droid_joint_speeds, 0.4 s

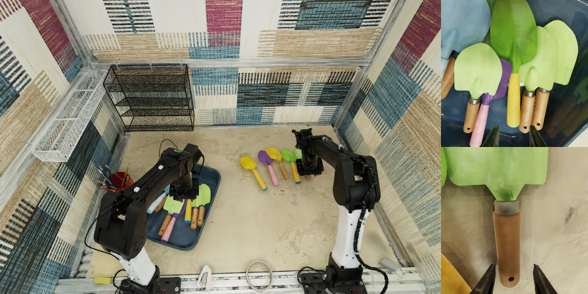R joints 3 121 91 -55 18 8, 420 -336 27, 7 -30 -95, -11 -95 29, 42. L joints -23 97 77 -71 -1 -24, 278 190 103, -2 2 -100, 2 -100 -2, 33. Camera -116 64 876, 64 -1 -77, -3 -100 -1

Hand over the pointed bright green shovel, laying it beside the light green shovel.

[0.02, -0.05, 0.06, -0.11, 0.00, 0.02, 0.55, 0.01, 0.15, -0.30, 0.45, 0.00, 0.01, 0.65]
